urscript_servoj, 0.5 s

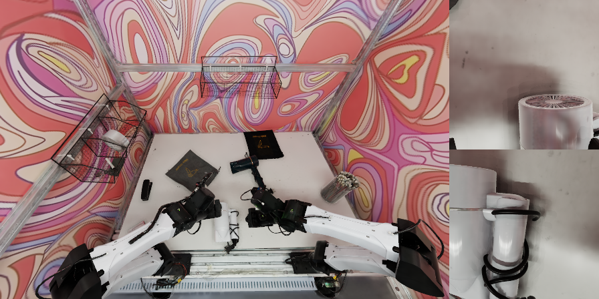R joints 58 73 43 -30 -7 54, 146 -35 88, 16 49 -86, 14 -87 -47, 0. L joints -45 62 33 -29 -5 -48, 199 128 75, 43 -30 -85, 2 -94 34, 89. Camera -60 62 799, 64 0 -77, -1 -100 -1
servoj([1.0155, 1.2792, 0.7523, -0.5285, -0.1245, 0.9394]) # right
rq_move(255) # right
servoj([-0.7851, 1.0812, 0.5737, -0.5131, -0.0941, -0.8405]) # left
rq_move(10) # left

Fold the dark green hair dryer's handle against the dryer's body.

servoj([-0.3623, 1.7940, 1.2226, -0.4210, 0.6884, 0.0651]) # left
rq_move(11) # left
